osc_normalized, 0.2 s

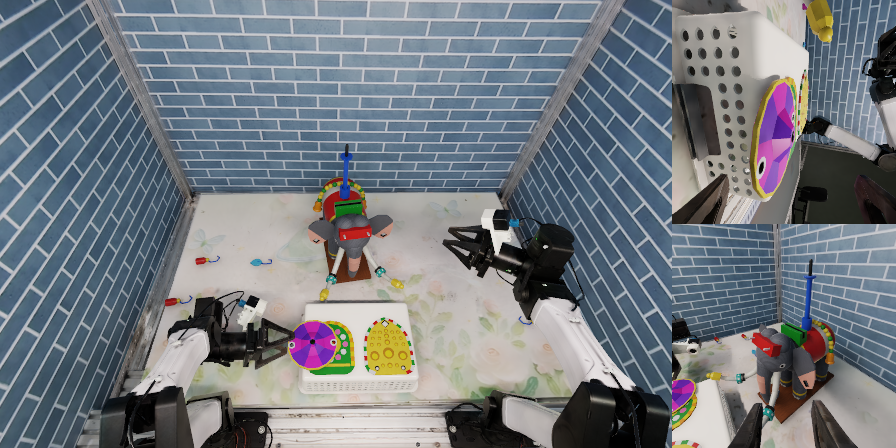R 324 -207 301, 51 86 -5, 86 -51 0, 34. L 154 167 121, 14 -95 -28, 1 -28 96, 92. Camera -123 63 882, 64 -2 -77, -1 -100 1

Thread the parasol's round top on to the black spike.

[0.000, 0.000, 0.000, 0.000, 0.000, 0.000, 0.24, -0.030, -0.071, -0.006, 0.017, -0.015, -0.020, -0.99]
